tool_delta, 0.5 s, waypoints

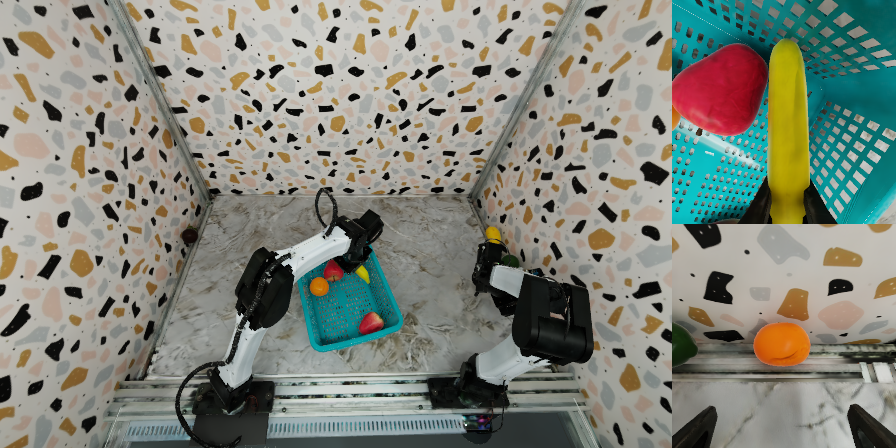R 562 790 382, 79 61 1, 2 -1 -100, 94. L 69 760 474, 10 96 25, 71 -25 65, 19. Camera 857, 1 76 64, 100 -2 0

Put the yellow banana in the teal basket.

R500500500 L493490543503501499523
